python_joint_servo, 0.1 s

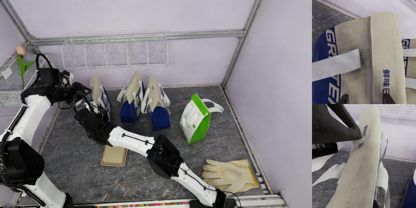R joints 61 142 128 -7 44 14, 424 218 209, 93 25 -26, 26 -97 1, 13. L joints 4 102 97 -42 25 -24, 484 266 251, 65 -39 -66, 9 -82 57, 39. Camera -88 -67 824, 64 -1 -77, -4 -100 -2
right.servo_j([1.072, 2.481, 2.242, -0.125, 0.765, 0.247])
right.gripper.move(0.013)
left.servo_j([0.076, 1.773, 1.700, -0.730, 0.444, -0.420])
left.gripper.move(0.039)

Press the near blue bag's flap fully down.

right.servo_j([1.072, 2.480, 2.241, -0.125, 0.765, 0.247])
right.gripper.move(0.010)
left.servo_j([0.136, 1.796, 1.791, -0.824, 0.486, -0.375])
left.gripper.move(0.040)
